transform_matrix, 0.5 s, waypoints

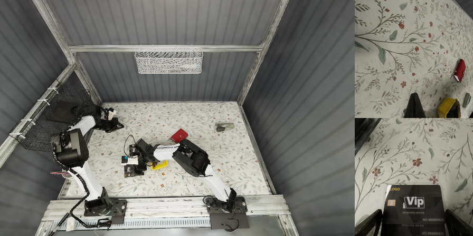R 203 207 16, -19 72 -67, 97 24 -2, 84. L 450 296 99, 39 -56 -73, -2 -80 60, 0. Camera -124 -59 886, 63 -1 -78, -2 -100 -1
right matrix: -0.141 0.972 -0.189 0.203 0.655 0.235 0.718 0.207 0.742 -0.022 -0.670 0.016; gripper: 0.084
left matrix: 0.922 -0.018 0.386 0.450 0.219 -0.800 -0.558 0.296 0.319 0.599 -0.734 0.099; gripper: 0.000

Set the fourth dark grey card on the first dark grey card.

right matrix: -0.139 0.971 -0.193 0.203 0.655 0.236 0.718 0.207 0.743 -0.026 -0.669 0.015; gripper: 0.096
left matrix: 0.922 -0.016 0.386 0.449 0.220 -0.800 -0.558 0.296 0.318 0.599 -0.735 0.099
